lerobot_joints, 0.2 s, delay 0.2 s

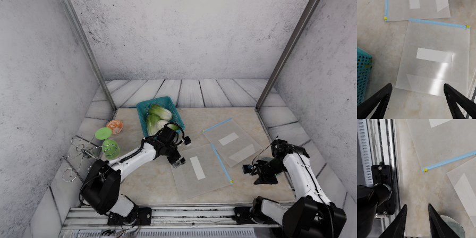R joints -18 65 50 -84 -16 -108, 136 -301 130, -3 30 -95, 100 -2 -4, 42. L joints -35 85 56 -32 16 26, 270 65 121, 24 -49 -84, -90 -43 -1, 96. Camera -134 73 878, 66 -1 -75, -1 -100 0
{"right_j1.pos": -18.0, "right_j2.pos": 64.7, "right_j3.pos": 49.8, "right_j4.pos": -83.7, "right_j5.pos": -16.2, "right_j6.pos": -108.0, "right_grip.pos": 44, "left_j1.pos": -34.7, "left_j2.pos": 84.7, "left_j3.pos": 56.3, "left_j4.pos": -31.9, "left_j5.pos": 15.8, "left_j6.pos": 26.4, "left_grip.pos": 99}

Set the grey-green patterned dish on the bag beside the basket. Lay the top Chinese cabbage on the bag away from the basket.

{"right_j1.pos": -27.5, "right_j2.pos": 62.7, "right_j3.pos": 50.0, "right_j4.pos": -73.3, "right_j5.pos": -15.2, "right_j6.pos": -105.0, "right_grip.pos": 44, "left_j1.pos": -24.7, "left_j2.pos": 90.9, "left_j3.pos": 71.6, "left_j4.pos": -44.3, "left_j5.pos": 20.2, "left_j6.pos": 43.3, "left_grip.pos": 99}
